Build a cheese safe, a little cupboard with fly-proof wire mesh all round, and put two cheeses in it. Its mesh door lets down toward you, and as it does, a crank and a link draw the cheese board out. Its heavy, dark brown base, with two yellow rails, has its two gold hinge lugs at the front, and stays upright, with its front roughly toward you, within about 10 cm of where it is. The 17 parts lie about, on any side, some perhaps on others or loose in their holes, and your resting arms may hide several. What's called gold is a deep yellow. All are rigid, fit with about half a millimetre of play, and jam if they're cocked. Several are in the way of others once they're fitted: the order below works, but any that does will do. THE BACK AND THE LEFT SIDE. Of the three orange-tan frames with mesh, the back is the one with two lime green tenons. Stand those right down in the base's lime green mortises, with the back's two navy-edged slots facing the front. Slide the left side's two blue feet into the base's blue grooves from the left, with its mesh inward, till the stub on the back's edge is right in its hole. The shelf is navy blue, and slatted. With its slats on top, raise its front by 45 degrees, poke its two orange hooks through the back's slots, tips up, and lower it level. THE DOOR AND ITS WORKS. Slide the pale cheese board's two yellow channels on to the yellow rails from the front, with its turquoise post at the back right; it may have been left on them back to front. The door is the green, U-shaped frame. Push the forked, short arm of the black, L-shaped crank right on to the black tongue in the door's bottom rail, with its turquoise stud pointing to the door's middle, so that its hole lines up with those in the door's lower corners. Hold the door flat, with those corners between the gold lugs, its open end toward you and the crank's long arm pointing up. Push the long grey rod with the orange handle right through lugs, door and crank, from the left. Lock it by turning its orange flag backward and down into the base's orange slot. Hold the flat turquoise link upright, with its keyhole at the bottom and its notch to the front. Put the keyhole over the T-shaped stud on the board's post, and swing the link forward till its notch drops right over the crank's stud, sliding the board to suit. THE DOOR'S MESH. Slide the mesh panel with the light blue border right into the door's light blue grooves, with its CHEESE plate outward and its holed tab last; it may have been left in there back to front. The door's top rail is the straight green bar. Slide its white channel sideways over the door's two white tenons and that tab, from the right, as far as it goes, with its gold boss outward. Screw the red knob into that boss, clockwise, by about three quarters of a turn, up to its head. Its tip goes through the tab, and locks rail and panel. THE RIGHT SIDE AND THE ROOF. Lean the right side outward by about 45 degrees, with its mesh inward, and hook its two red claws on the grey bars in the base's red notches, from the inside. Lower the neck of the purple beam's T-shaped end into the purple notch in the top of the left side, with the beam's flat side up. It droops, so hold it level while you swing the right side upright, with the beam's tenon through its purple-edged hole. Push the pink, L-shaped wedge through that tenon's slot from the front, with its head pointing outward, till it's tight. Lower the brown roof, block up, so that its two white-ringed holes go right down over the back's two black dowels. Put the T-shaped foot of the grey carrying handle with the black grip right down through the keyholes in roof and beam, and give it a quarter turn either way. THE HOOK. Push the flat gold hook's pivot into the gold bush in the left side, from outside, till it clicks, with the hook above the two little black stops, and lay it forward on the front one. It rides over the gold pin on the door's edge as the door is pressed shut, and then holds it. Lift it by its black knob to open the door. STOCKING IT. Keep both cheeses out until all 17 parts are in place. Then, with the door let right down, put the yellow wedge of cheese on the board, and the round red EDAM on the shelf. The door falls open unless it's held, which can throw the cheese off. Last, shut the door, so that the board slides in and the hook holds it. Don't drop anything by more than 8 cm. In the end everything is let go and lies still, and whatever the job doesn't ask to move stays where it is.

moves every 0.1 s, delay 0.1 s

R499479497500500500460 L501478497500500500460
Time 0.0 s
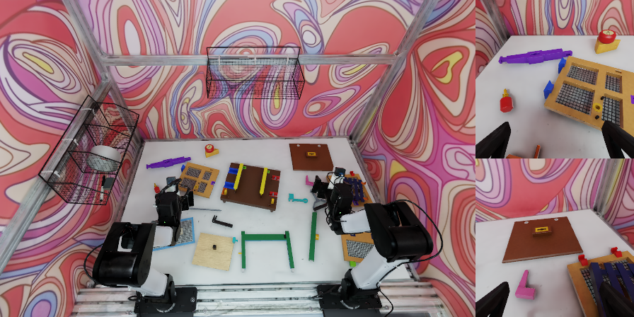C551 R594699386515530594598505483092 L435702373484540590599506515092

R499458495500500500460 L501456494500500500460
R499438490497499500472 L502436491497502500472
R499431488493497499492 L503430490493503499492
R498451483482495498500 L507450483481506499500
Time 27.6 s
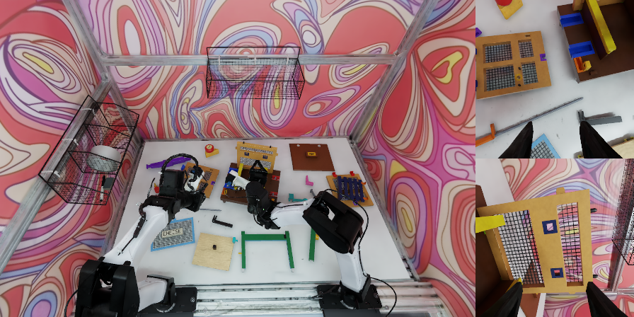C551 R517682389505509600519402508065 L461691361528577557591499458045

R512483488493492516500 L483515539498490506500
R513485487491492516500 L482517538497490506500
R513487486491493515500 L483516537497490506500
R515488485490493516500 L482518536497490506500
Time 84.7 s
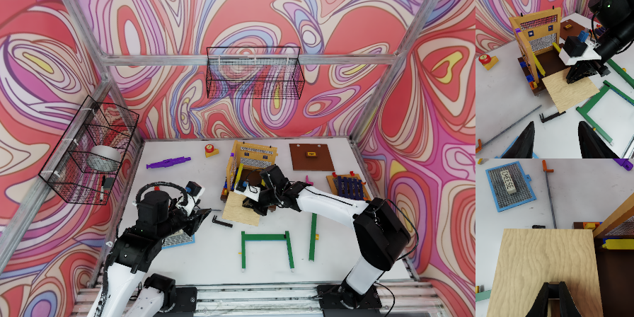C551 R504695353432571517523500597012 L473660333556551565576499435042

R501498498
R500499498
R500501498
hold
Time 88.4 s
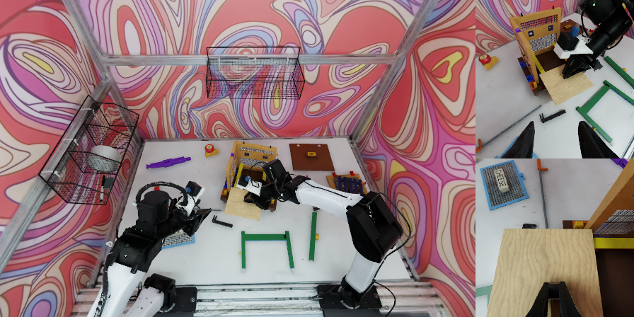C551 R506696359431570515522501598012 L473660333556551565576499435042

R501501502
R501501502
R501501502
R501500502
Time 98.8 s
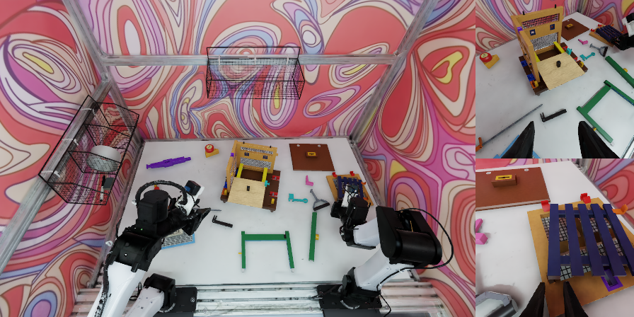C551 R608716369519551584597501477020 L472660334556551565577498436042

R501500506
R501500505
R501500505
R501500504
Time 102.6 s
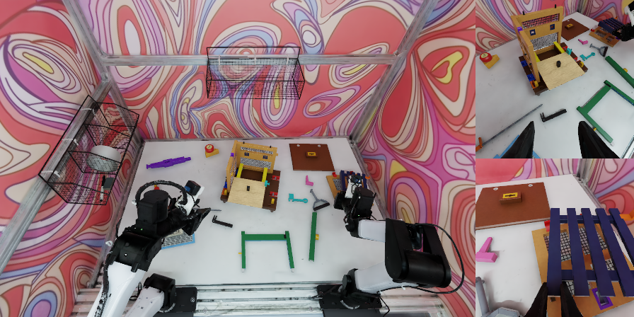C551 R609706374518551584598502478014 L472660334556551565577498436042

R500497501
hold
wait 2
R494489489497494501490
R488479479494488503490
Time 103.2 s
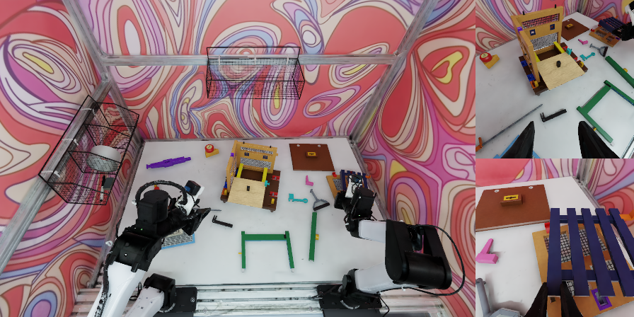C551 R609705374518551584598501479014 L472660334556551565577498436042

R479475476491482504490
R471483478487478505490
R462498481482474507490
R457507479480473508490
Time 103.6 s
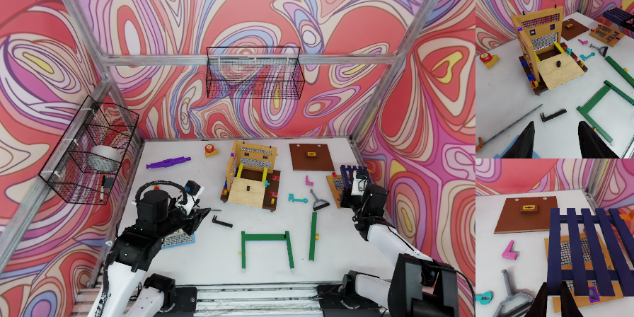C551 R606692370506551586600501492014 L472660334556551565577498436042

R455506479481473508490
R454501480483474509490
R453496482484474509490
R451493483485473510490
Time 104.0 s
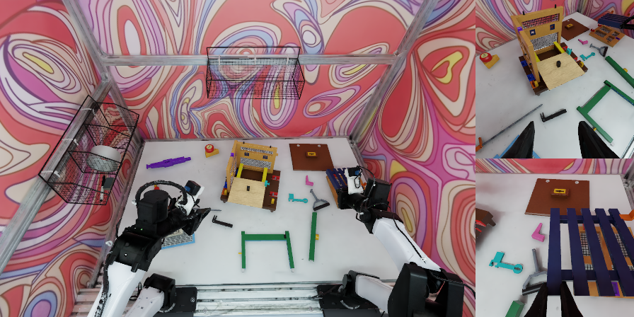C551 R594689365482564575598508517014 L472660334556551565577498436042

R450494483485473511490
R449497483485474511490
R448498482484474512490
R448495482484475513490
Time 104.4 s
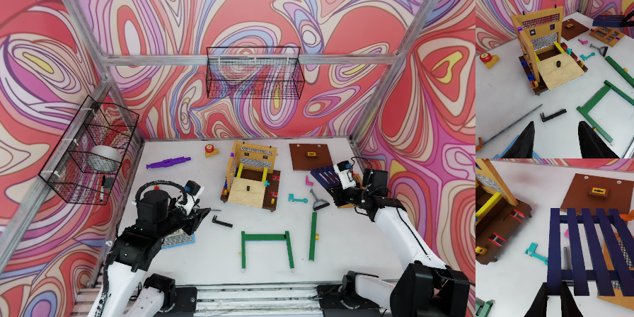C551 R581684364461569562591516538014 L472660334556551565577498436042

R449492483485475514490
R449490484485476514490
R448490483485476515490
R448489484485476516490
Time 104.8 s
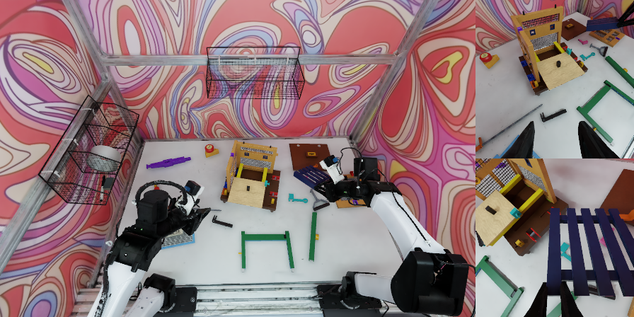C551 R570679363445569547580527553014 L472660334556551565577498436042

R448487485485477517490
R448486486485477518490
R448484488484478518490
R449484489484479519490
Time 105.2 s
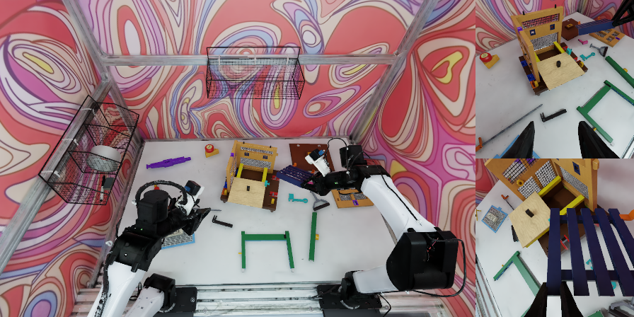C551 R556674362430566527563540566014 L472660334556551565577498436042

R463490489486485515490
R464490491486485516490
R462488495485485516490
R467489497487487515490
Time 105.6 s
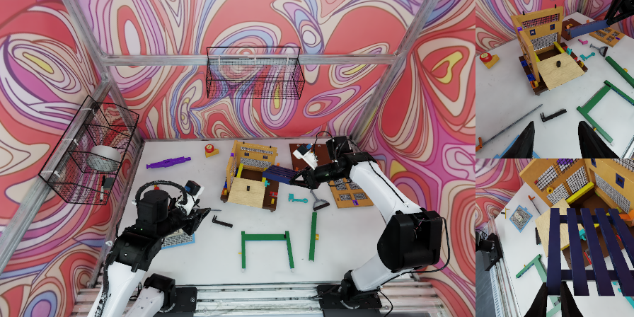C551 R545670363420559511548552571014 L472660334556551565577498436042

R465491499486487516490
R467491500485487516490
R466491503486488515490
R471496503486489514490
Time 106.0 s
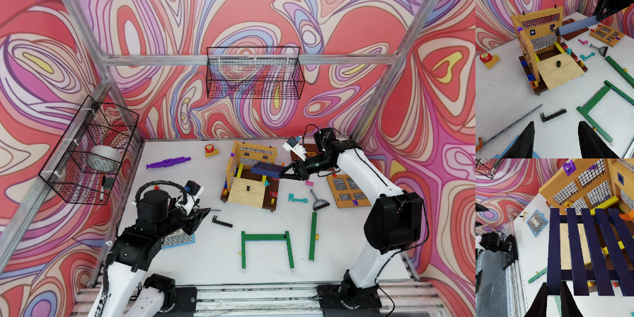C551 R535666368414550498533560573014 L472660334556551565577498436042

R477499501486492512490
R482499503487493511490
R484501501488494509490
R485501499489495509490
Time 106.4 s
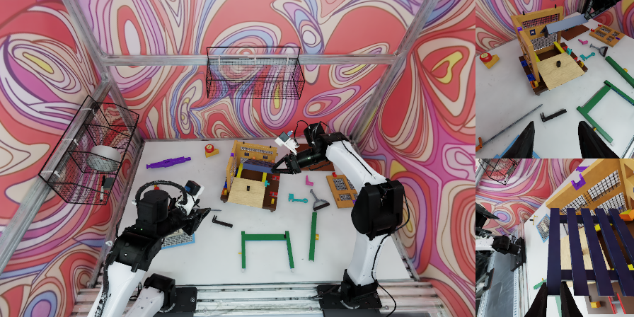C551 R529665372411544490524565572014 L472660334556551565577498436042

R487501497489496508490
R488501497489496507490
R488502499489496507490
R488503499489496507490
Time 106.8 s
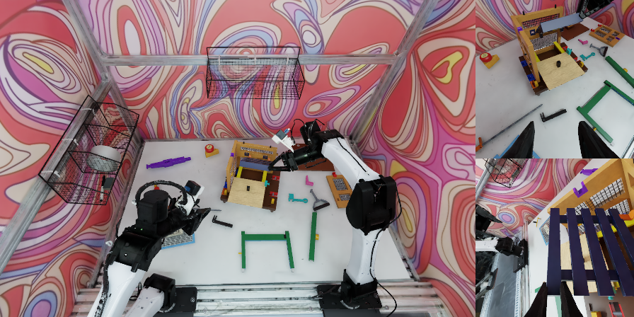C551 R527665374409541488520567572014 L472660334556551565577498436042

R490504497489496507490
R492504495490497506490
R493503493490497505490
R494502493491497505490
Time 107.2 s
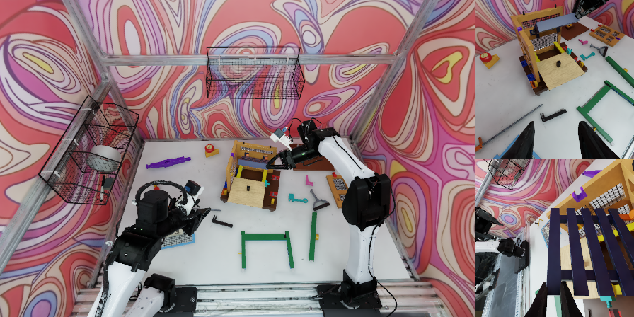C551 R525665376409539486518568571014 L472660334556551565577498436042

R494503493491497505490
R494504493491498505490
R495504494491498504490
R497502495494499503490
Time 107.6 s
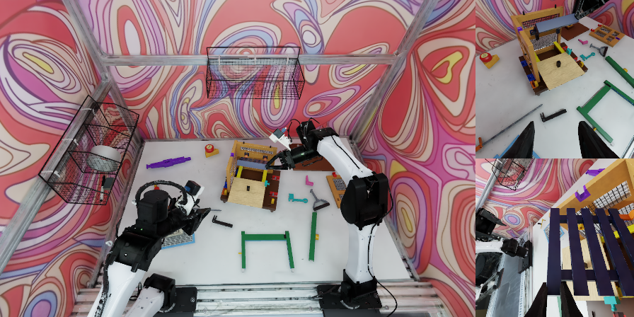C551 R524665375408536483515571568014 L472660334556551565577498436042

R499501496495500502490
hold
hold
hold
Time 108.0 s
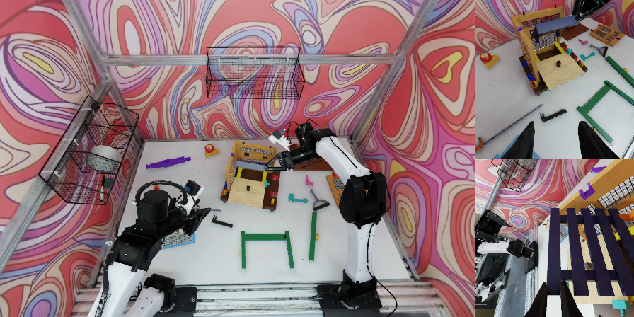C551 R523666374408533481513574566014 L472660334556551565577498436042

hold
hold
hold
R501498501
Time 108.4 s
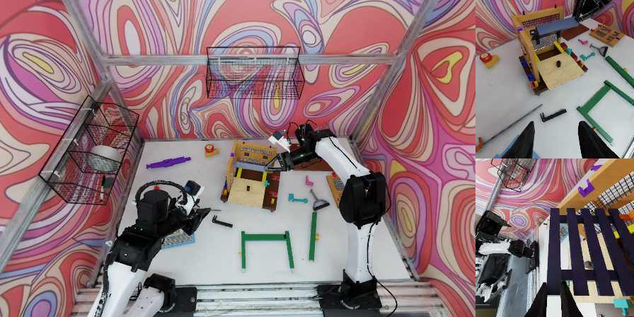C551 R523666374408533481513576564014 L472660334556551565577498436042

R501498501
R501498501
R502499505
R504499509502500499490
R505500512
R504503511
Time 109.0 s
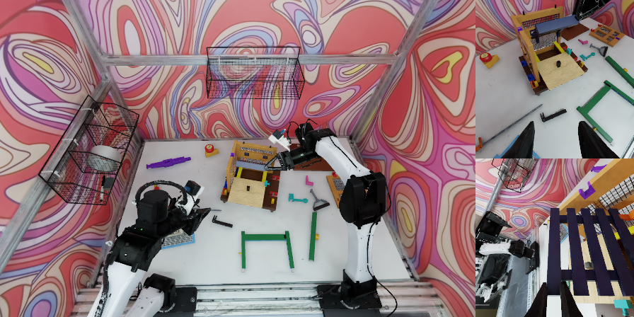C551 R523665375407533481513575565014 L472660334556551565577498436042

R505510510500501499490
R506512511
R506510512
R505510514
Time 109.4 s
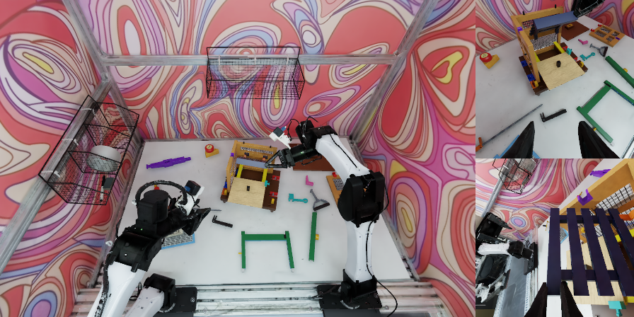C551 R524664377407533482513574566014 L472660334556551565577498436042

R504509510
R503508507
R503507504
R503507504
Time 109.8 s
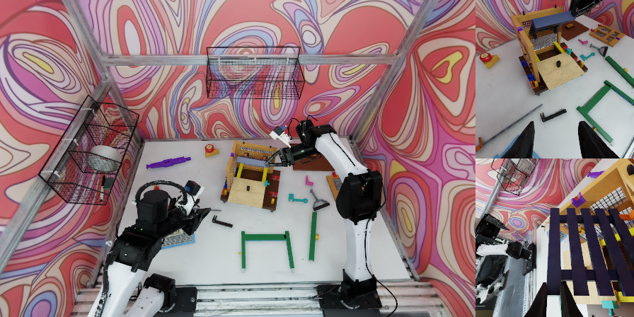C551 R524665379407533482513574566014 L472660334556551565577498436042

R503507505
R503507505
R503507504
R502505502
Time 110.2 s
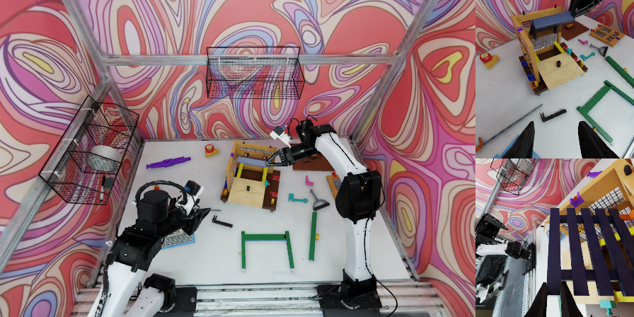C551 R525666379407533482513574566014 L472660334556551565577498436042

R501502501
hold
hold
hold
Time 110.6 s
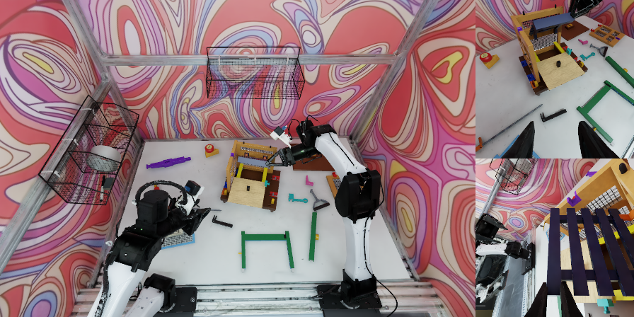C551 R525666380407533482513574566014 L472660334556551565577498436042

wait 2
R498503496500500498490
R497504492499500498490
R496505490
R497500491
R497491493
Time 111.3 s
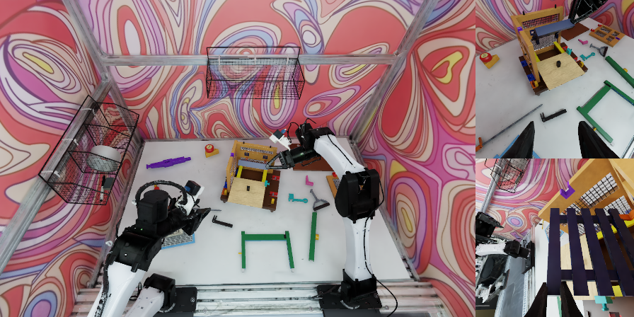C551 R525671379408534481515576563014 L472660334556551565577498436042

R497485494504499500490
R498483496504499501490
R500483498503500501490
R500484499504500501490
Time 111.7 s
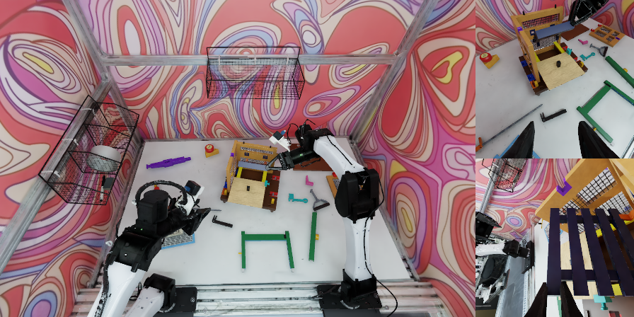C551 R525671379408535481516576563014 L472660334556551565577498436042

R500487499
R500488500
R500488500
R500491500
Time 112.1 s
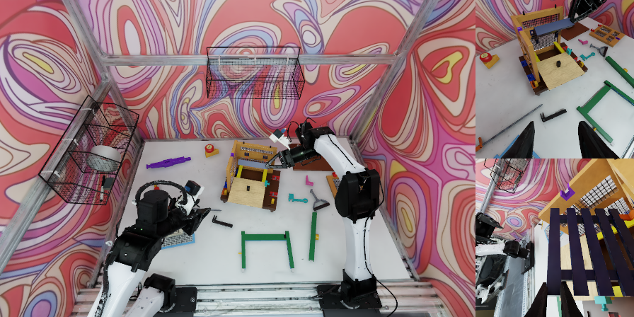C551 R525669380408534482515575564014 L472660334556551565577498436042

R500496499
R500498499
hold
hold
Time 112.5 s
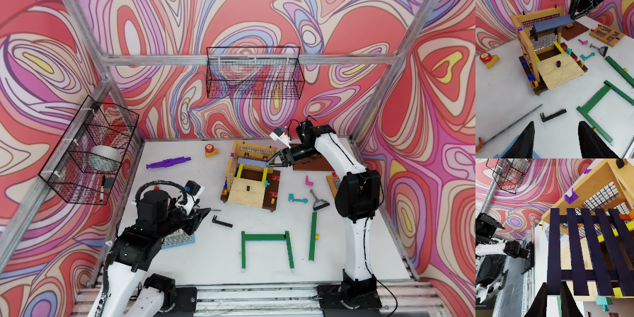C551 R525667380408534482515574565014 L472660334556551565577498436042

hold
R500499500
R500499501
R500498502
R500499502
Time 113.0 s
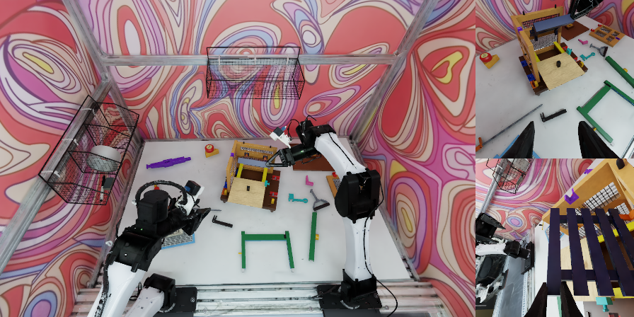C551 R525667380408535482515574566014 L472660334556551565577498436042

R501499502
R501499502
R501499503
R501499503
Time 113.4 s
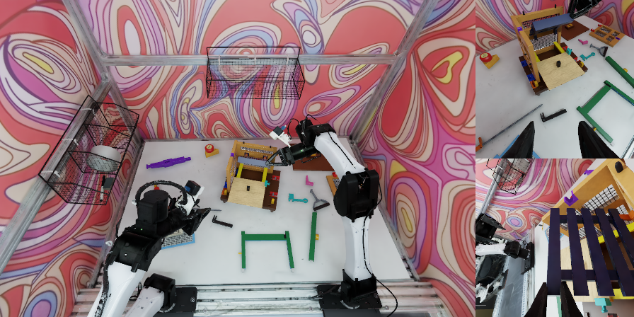C551 R525667381408535482515574566014 L472660334556551565577498436042

R501499503
R501499502
R501498503499500500490
R502499503
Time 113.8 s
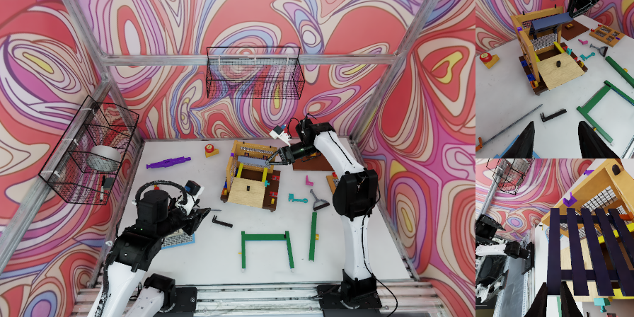C551 R525666381408535481515575565014 L472660334556551565577498436042

R502499503
R502500502
R501500502
R501500502
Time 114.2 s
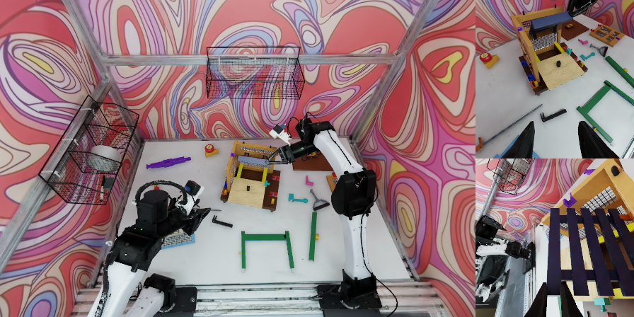C551 R525666382408535481515575564014 L472660334556551565577498436042

R501500502
R501500502
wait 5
R501499501
R501498501
R501497501
R500496501
R500497500
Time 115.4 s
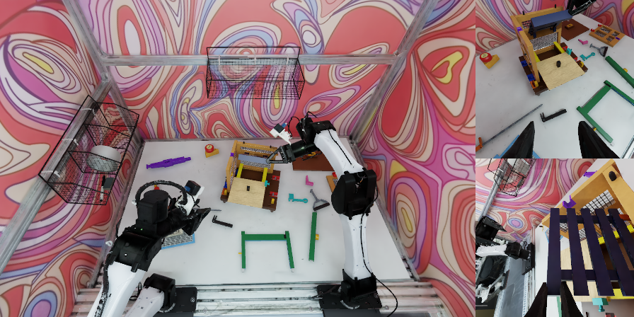C551 R526666383408534482515574565014 L472660334556551565577498436042

R500496499
R500495499
R500495500
R500495499
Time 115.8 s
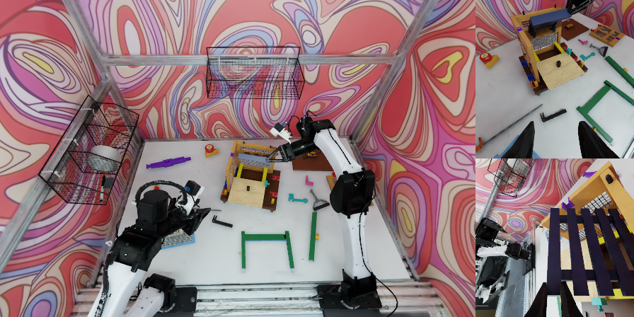C551 R526665383408534481515575564014 L472660334556551565577498436042

R500496499
R500496498
R500496498
R500496498
R500496498
R500496499
R500497499
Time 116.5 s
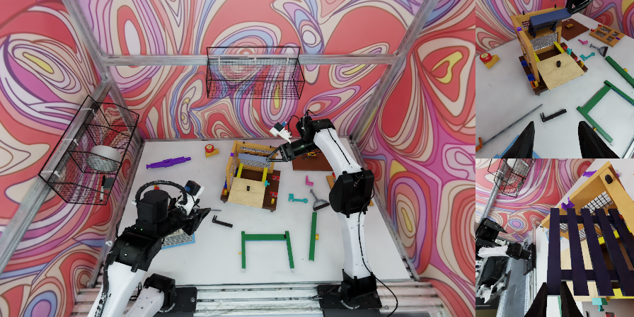C551 R526665384408534481515576564014 L472660334556551565577498436042

R500496499
R500497499
R500496499
R500496499
R500497499
R500497499
R500497499
R500497499
R500497499
R500497499
R500497499
R500497499
R500497499
R500497499
R500497499
R500497499
R500497499
R499502496505499500490
R497506492511499499490
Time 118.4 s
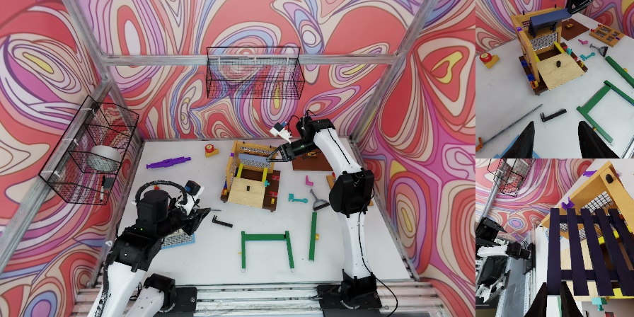C551 R526665383408535481515575565014 L472660334556551565577498436042

R496510490515499498490
R496514493517499497490
R496514495516500497490
R496514495516500497490
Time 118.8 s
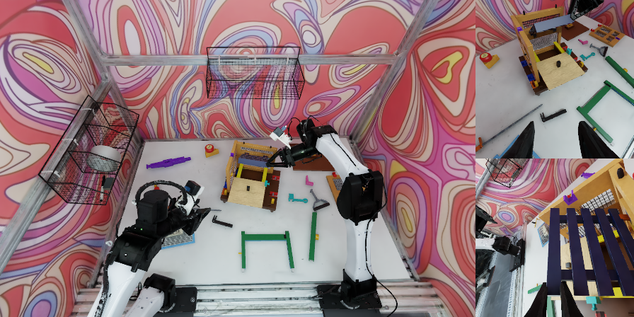C551 R526668380409540486516564575014 L472660334556551565577498436042

R496515496516500497490
R496515497516500497490
R496516497516500498490
R496517498516500498490
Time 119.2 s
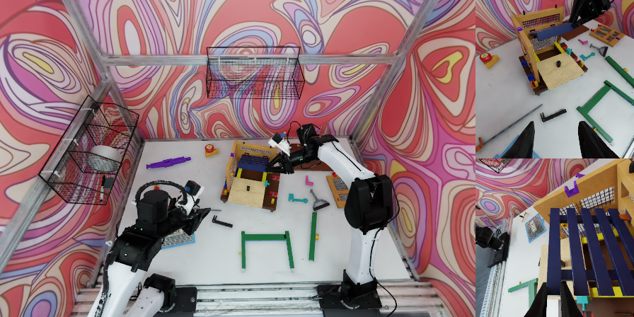C551 R525673378411546495518546587014 L472660334556551565577498436042

R496517498516500497490
R497517498516500497490
R497519499517500497490
R497520499517500497490
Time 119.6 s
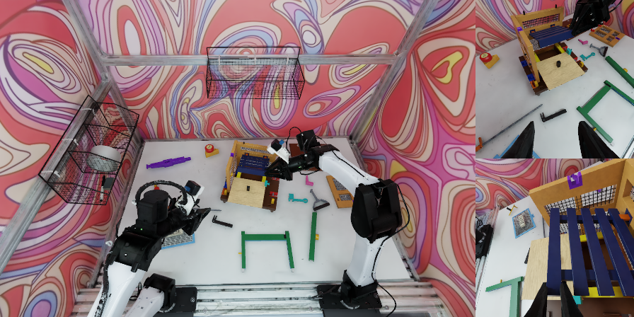C551 R525678376413549503520530593014 L472660334556551565577498436042

R497519500516499497490
R498517500514499497490
R498515501512499497490
R498515501511499497490
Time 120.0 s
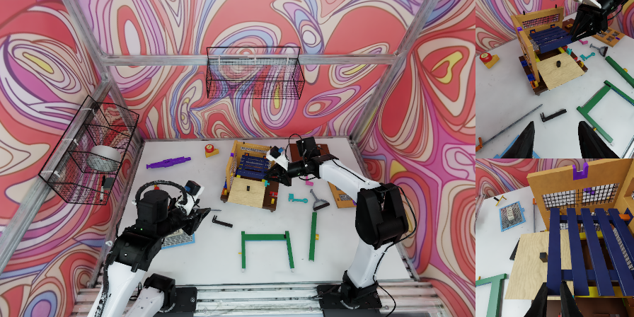C551 R525682376414550510521515597014 L472660334556551565577498436042

R497514500510500498490
R498515500511500497490
R498514501509500498490
R498510500506499498490
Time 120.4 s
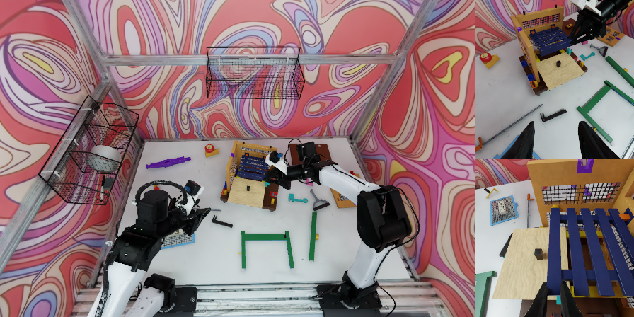C551 R525685376415550515521506598014 L472660334556551565577498436042

R498508500503499499490
R498507500
R498507500
R498507500
R498507500
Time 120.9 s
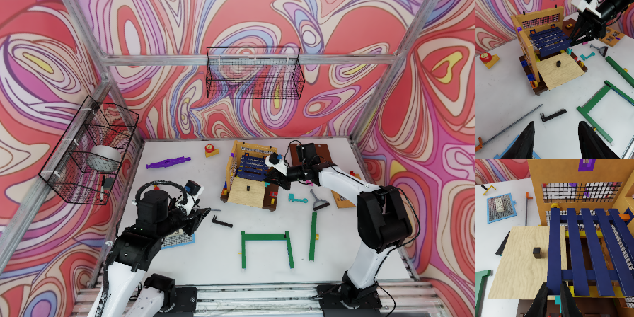C551 R525685376415550516521504598014 L472660334556551565577498436042

R498506500
R498505500
R499504500
R499504500
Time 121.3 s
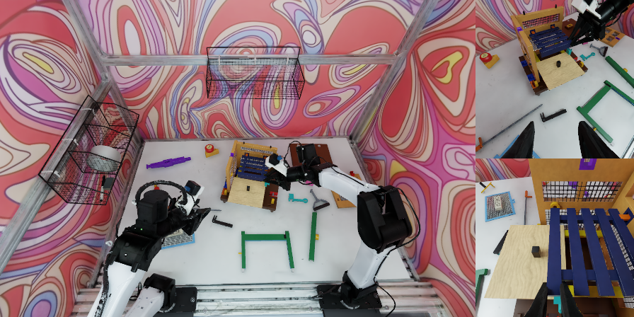C551 R525686376415550517520501598014 L472660334556551565577498436042

R499504500
R499503500
R499503500
R499503500
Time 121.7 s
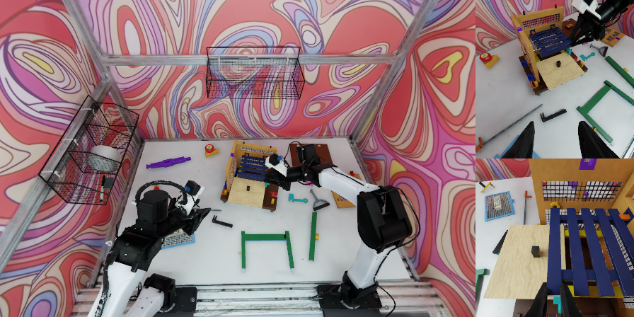C551 R525686376415550517521501598014 L472660334556551565577498436042

R499503500
R499503500
R499503500
R500503500
R499502500
R500503500
R499502500
R500502500
R500502500
R500502500
R500502500
R500502499499500500514 L500509503499503506494
R500502499499500500506 L500517505498507512494
R513495497 L500522507497510516500
R526488494499501499500 L500522507498511517500
R533483491 L499516505500511515500
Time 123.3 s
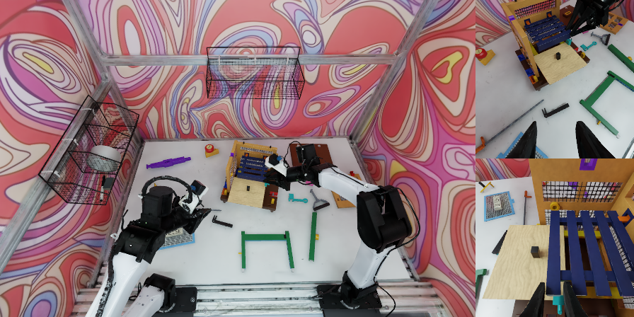C551 R525686376415550517520501598019 L473665335554559560573502432037

R537474483500504498500 L499515504501512514500
R534467473500506498500 L499516504500513514500
R527469468500506497500 L500514503500512513500
R523476464498510496500 L500515504499513513500
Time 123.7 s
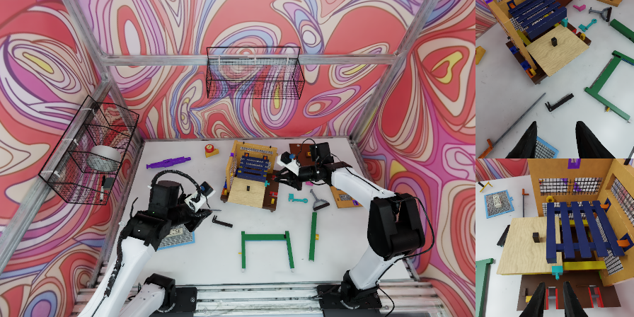C551 R536680373417551521526501597019 L473672337552568552564509424037

R522484462496514494500 L499516504499514513500
R521491466495514494500 L499514504499513512500
R522487468496517495500 L499517503499514512500
R523487468496520496500 L499517503498516512500
